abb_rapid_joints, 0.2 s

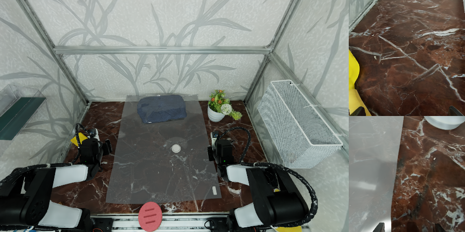R joints 8 89 24 28 7 -6, 360 -277 37, 79 -1 -61, 10 -98 15, 48. L joints 0 88 24 33 -19 -6, 371 344 65, 82 28 -51, 29 -96 -6, 78. Camera -51 -59 800, 64 0 -77, 0 -100 0
T_ROB_R: MoveAbsJ [7.5,88.6,23.6,27.8,6.6,-6.2], vmax, fine, tool0;
T_ROB_R: g_MoveTo 47.8;
T_ROB_L: MoveAbsJ [-0.4,88.3,23.9,33.5,-18.9,-6.1], vmax, fine, tool0;
T_ROB_L: g_MoveTo 77.6;

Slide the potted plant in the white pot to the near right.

T_ROB_R: MoveAbsJ [7.3,83.5,36.7,2.2,6.4,-16.4], vmax, fine, tool0;
T_ROB_R: g_MoveTo 27.7;
T_ROB_L: MoveAbsJ [2.0,84.5,31.3,13.0,-16.6,-13.0], vmax, fine, tool0;
T_ROB_L: g_MoveTo 45.8;
